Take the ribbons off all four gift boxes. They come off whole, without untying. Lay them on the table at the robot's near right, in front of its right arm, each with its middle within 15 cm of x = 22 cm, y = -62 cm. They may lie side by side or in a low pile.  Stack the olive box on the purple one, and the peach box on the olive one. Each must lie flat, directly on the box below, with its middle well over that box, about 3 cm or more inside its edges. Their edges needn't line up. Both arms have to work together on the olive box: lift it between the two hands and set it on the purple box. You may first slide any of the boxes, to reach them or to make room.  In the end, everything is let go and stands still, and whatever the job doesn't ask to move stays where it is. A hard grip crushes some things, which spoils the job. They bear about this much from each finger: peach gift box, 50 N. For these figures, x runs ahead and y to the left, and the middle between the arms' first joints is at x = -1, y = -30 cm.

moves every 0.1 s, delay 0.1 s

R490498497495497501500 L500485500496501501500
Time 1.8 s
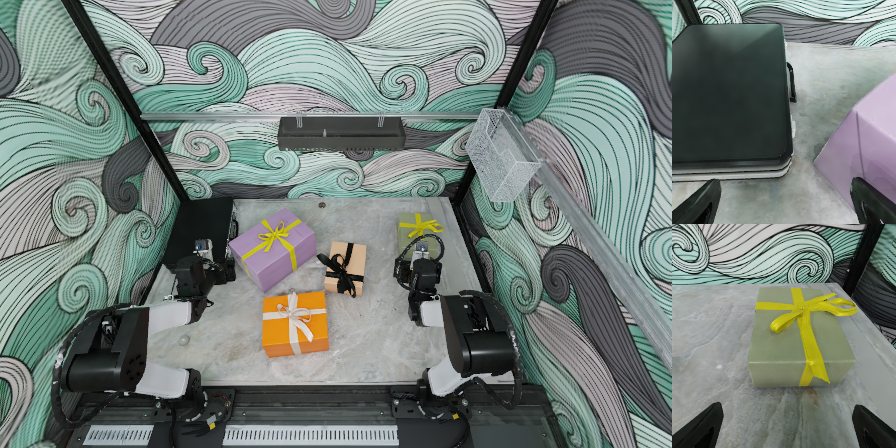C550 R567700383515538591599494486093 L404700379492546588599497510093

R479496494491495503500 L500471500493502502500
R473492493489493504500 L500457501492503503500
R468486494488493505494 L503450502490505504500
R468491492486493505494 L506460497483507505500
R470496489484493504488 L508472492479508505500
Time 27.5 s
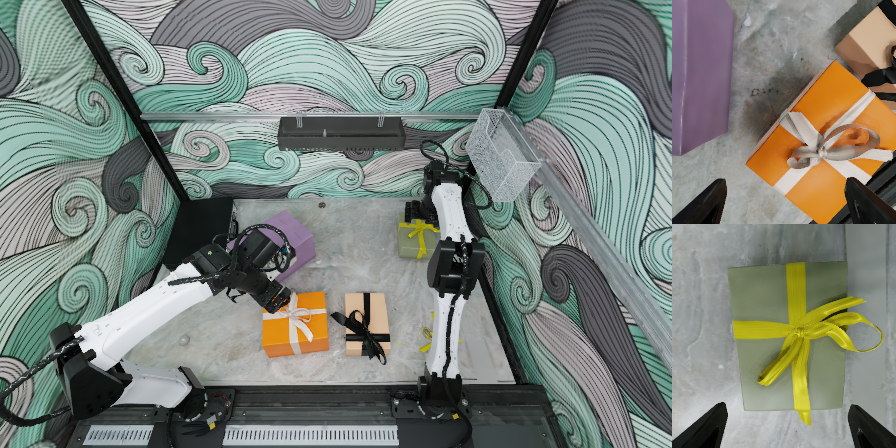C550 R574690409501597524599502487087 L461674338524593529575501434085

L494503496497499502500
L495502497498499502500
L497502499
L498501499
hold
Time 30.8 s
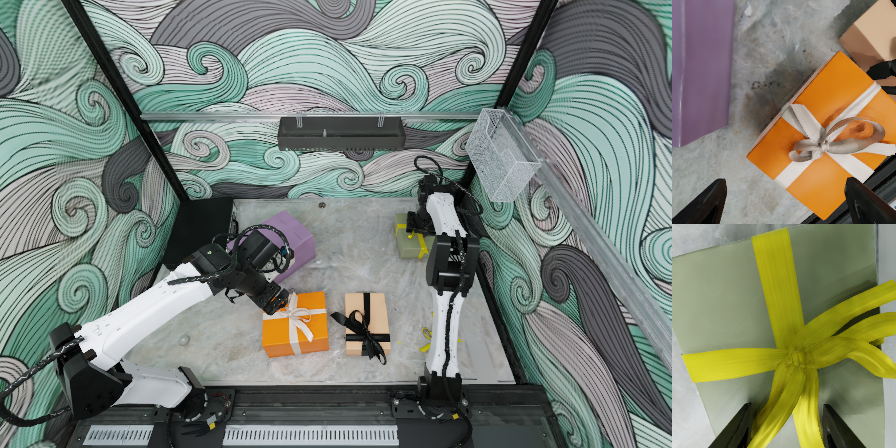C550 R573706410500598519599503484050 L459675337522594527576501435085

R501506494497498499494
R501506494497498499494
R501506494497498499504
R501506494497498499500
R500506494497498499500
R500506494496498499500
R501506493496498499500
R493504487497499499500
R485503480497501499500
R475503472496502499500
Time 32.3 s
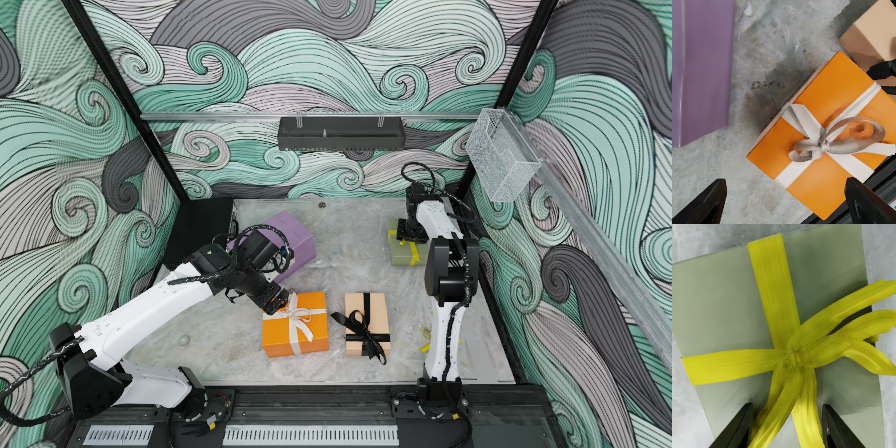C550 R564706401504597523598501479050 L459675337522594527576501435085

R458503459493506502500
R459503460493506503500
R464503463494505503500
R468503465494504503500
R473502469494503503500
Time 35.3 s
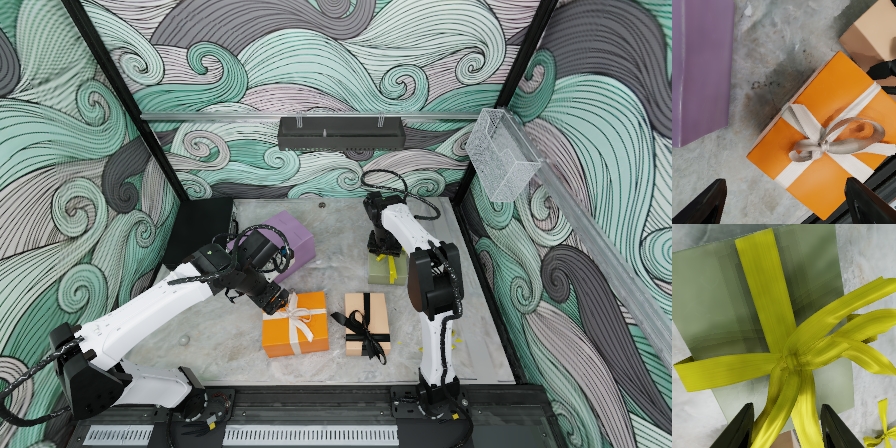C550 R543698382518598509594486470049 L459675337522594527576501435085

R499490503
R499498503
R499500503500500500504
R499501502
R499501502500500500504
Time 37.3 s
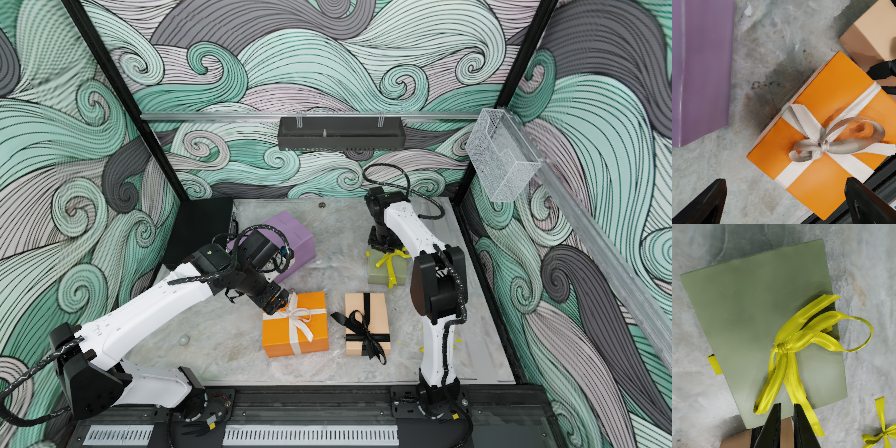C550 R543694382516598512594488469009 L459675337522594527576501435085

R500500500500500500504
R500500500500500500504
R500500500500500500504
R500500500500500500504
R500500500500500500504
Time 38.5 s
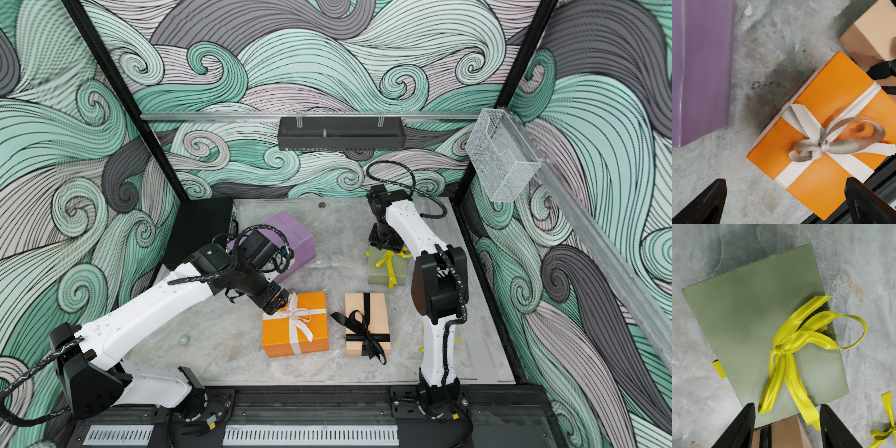C550 R544692383515598513591492459057 L459675337522594527576501435085

R516510504499528504521
R515511503498528504505
R515511503498528504500
R515510504498529504500
R515510503498529504500
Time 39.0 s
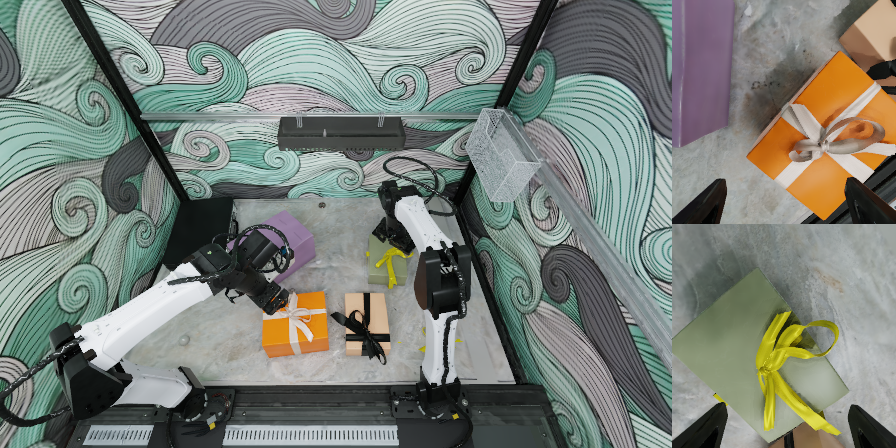C550 R550692386513599510571498430087 L459675337522594527576501435085

R515510503498529504500
R515511502498528503500
R515511502497528503500
R515511502497529503500
R514511502497527503500
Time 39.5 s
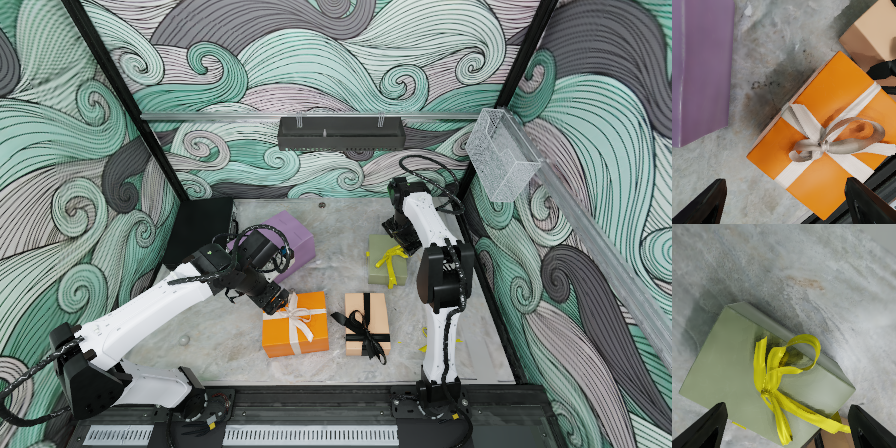C550 R555693388511599508545502411087 L459675337522594527576501435085

R513511500497525503500
R511511499496521502500
R510510500496520502500
R511511500496519502500
R511511499496520502500
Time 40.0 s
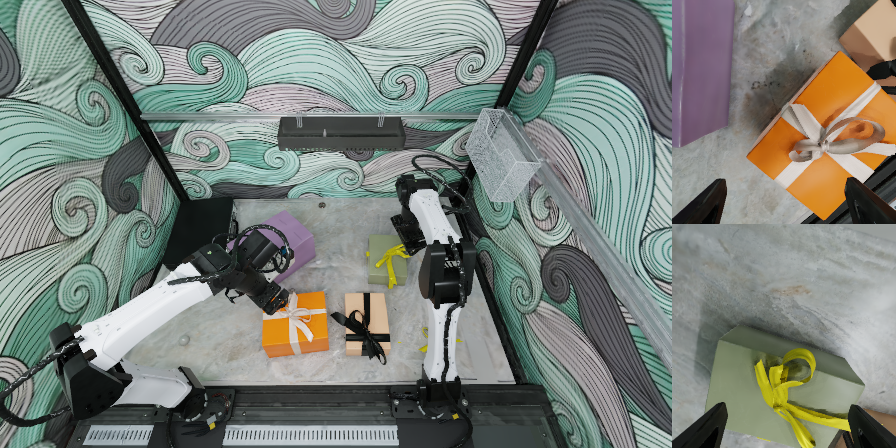C550 R558693390509599506522504402087 L459675337522594527576501435085

R509511497496515501500
R506511497496510500500
R504511497496506500500
R503511497496504500500
R503511498496503500500
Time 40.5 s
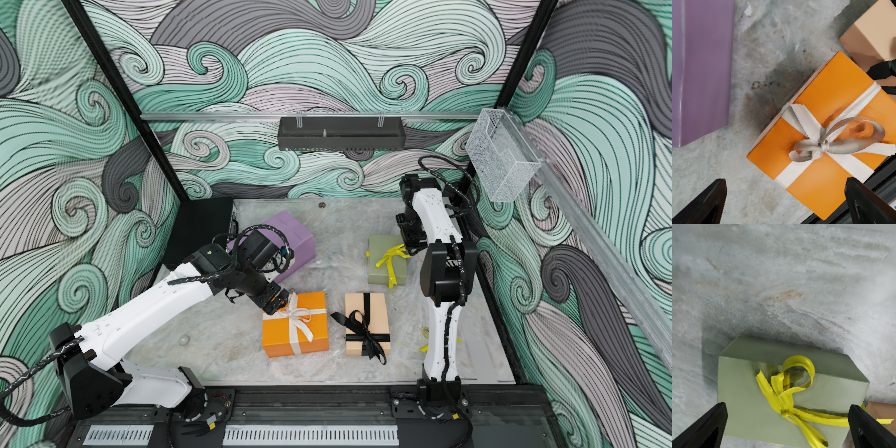C550 R560693390508600505511504401087 L459675337522594527576501435085

R504511498496503500500
R503509498496502500500
R503505498
R501501499
hold
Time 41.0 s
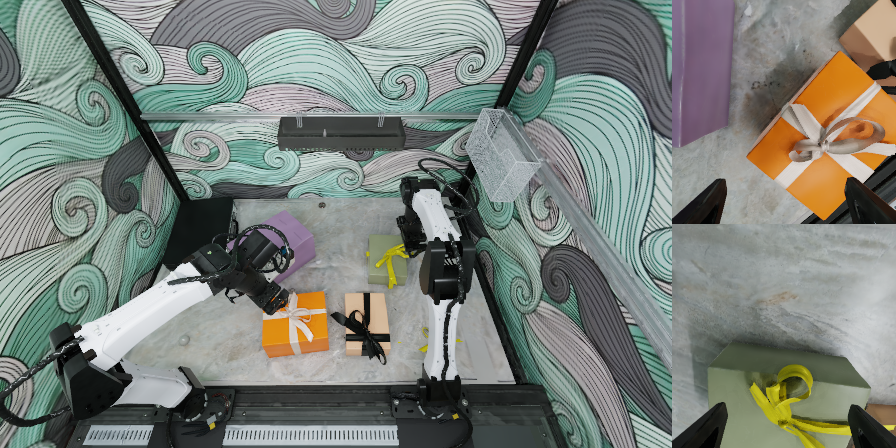C550 R561696389508600501508500400087 L459675337522594527576501435085

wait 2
R498509502
R495519504501498500500
R495527504
R496531503
R497524504
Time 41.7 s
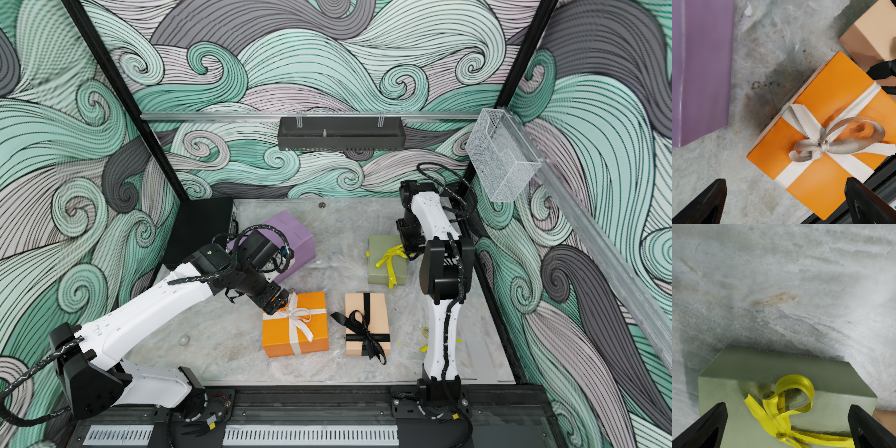C550 R561702389508600499508498400087 L459675337522594527576501435085

R497518505
R497515505
R497514503
R497511502501499500494
R497508500500499500494
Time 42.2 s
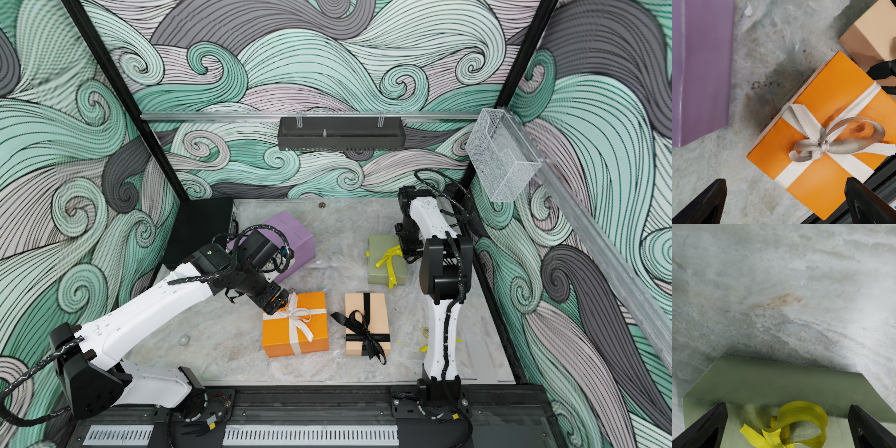C550 R561706390508600501508500400085 L459675337522594527576501435085

R497506500500499500488
R498506500500499500488
R497506500500499500488
R497506499500499500488
R498505499499499500488
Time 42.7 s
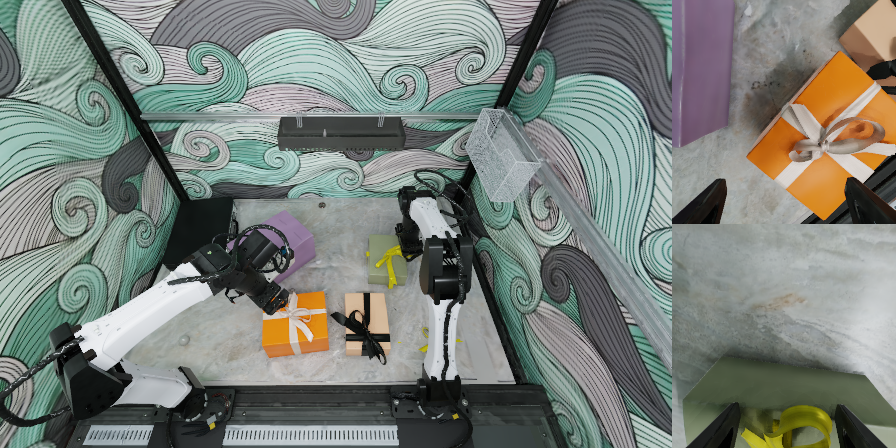C550 R561707391508600502508501400064 L459675337522594527576501435085

R498504498499499500488
R498503497498499500488
R498503497498499500488
R498503497498499500488
R498503497498499500494
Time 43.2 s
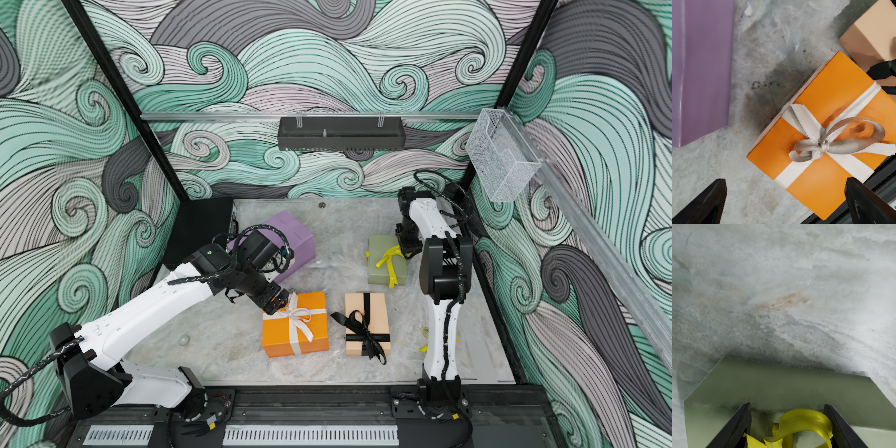C550 R560707391508600503508502400052 L459675337522594527576501435085

R498503497498499500494
R499503497498499500494
R499502497499500500504
R499502497
R499502497
R500502497
R500502498
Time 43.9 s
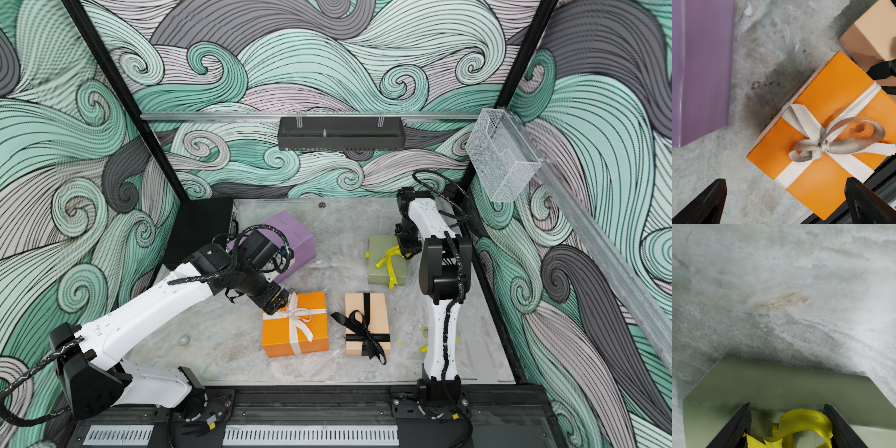C550 R560707391509600502509501400052 L459675337522594527576501435085

R500502498
R500502498
R500497498
R500492498
R500484498
R500475498500500501500
R500466500502500500500
R502458503505500500500
R503463506506500500500
R504471506506501500500
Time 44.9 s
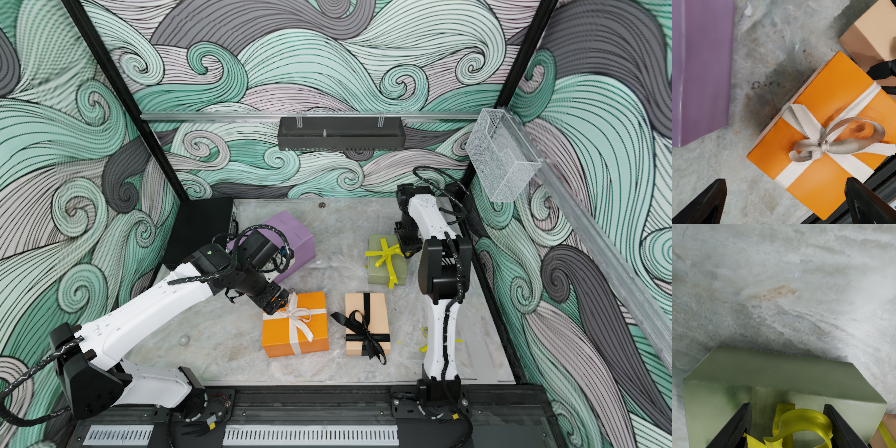C550 R559701389508600499510498400052 L459675337522594527576501435085

R504478505505501499500
R505481506506501499500
R505481508507501499500
R505481509507501499500
R504481509507501499500
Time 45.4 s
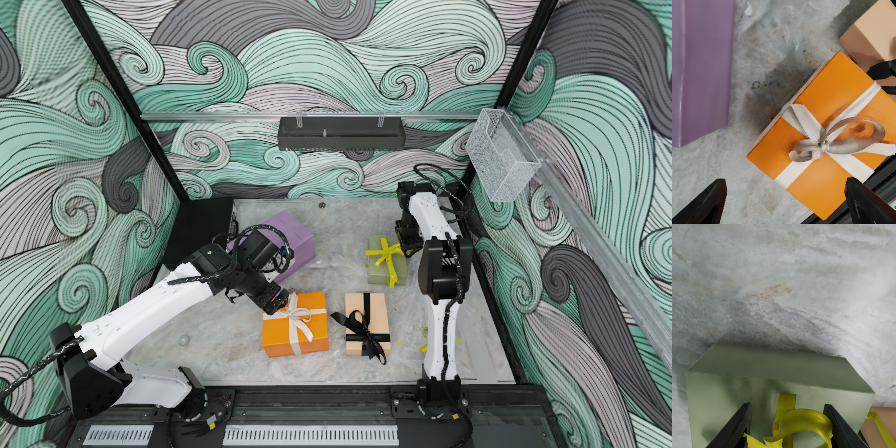C550 R559700388507600498510498400052 L459675337522594527576501435085

R504484507506501499500
R504489503504500499500
R504492501
R503493501
R502496501
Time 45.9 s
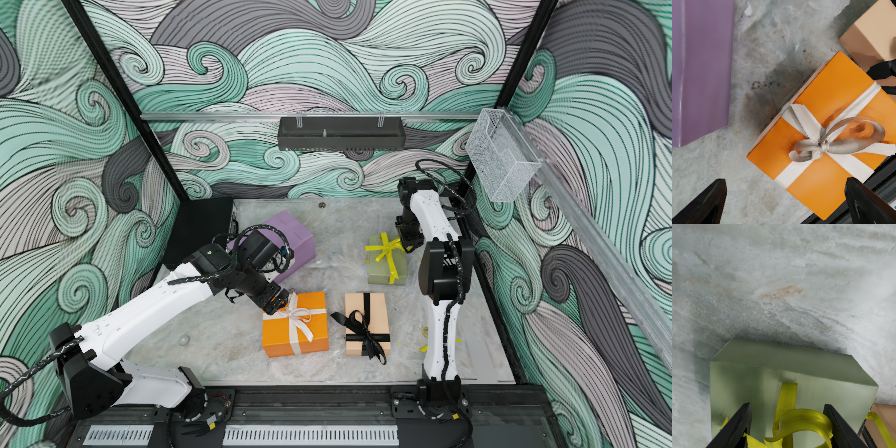C550 R559696390508600503510502400052 L459675337522594527576501435085

hold
R501502500
hold
hold
hold
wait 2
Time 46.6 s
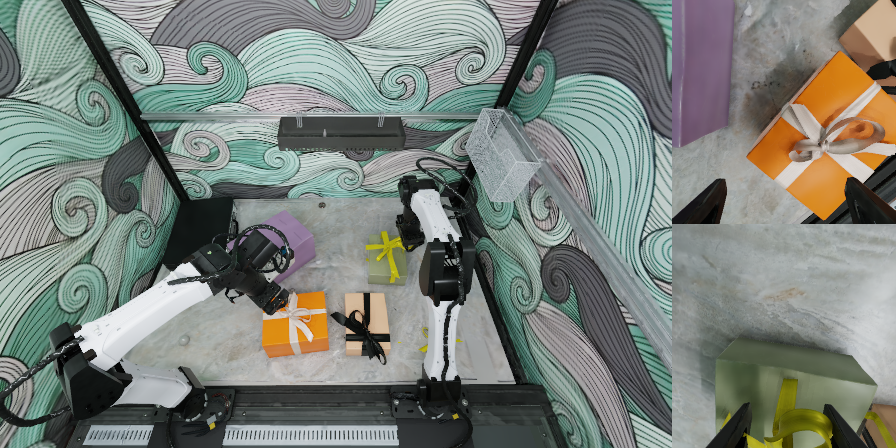C550 R559695391508600504510503401052 L459675337522594527576501435085

hold
hold
hold
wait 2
R509492492501497500500 L511504509501505498500
R518485484502494500500 L522508518503510495500
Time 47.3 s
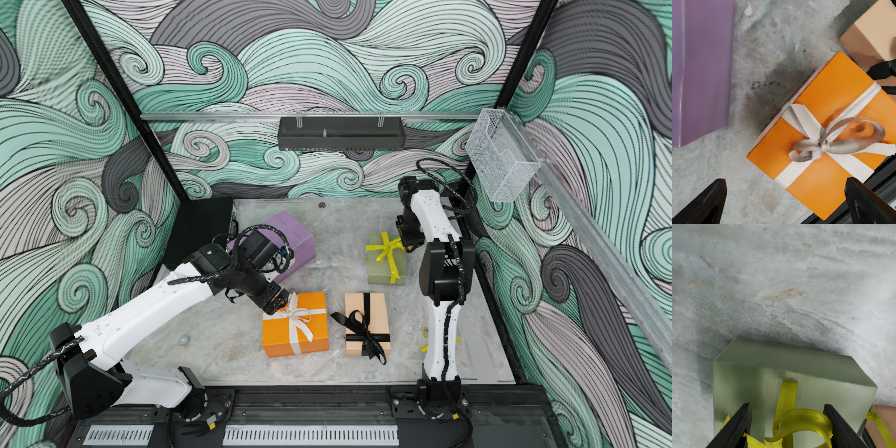C550 R560696390508600504510503401052 L459675337522594527576501435085

R526484477502490500500 L531511527506514493494
R529485477502486500500 L537512530507517492494
R528493477501483500500 L540511531509518491488
R527500478499482500500 L542509532510519490488
R527506478498481501500 L542508532511519490488
